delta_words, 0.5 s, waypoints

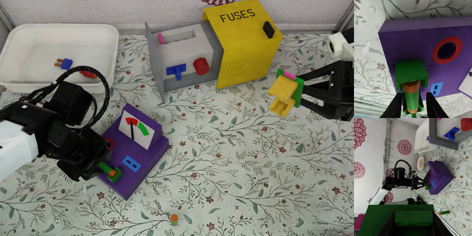R 208 384 271, -92 28 28, 33 94 13, 40. L -175 615 218, 28 96 4, 58 -20 79, 31. Camera 708, 0 87 49, 100 0 0

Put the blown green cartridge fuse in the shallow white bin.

R right 0 close 40 L down 9 near 1 tipleft 1 close 1
